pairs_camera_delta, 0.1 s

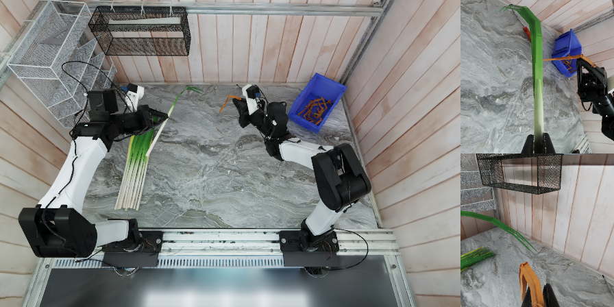R 23 -187 854, -66 -64 39, 75 -57 33, 5. L -215 -118 780, 71 -25 66, 62 -23 -75, 8. Camera 895, 1 -48 -88

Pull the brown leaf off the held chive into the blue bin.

R: position x=+79 y=-39 z=-4 rotation rx=-3.3 ry=+7.9 rz=+10.4 grip=-1 | L: position x=-66 y=+10 z=+14 rotation rx=+4.4 ry=-18.5 rz=+3.5 grip=-2
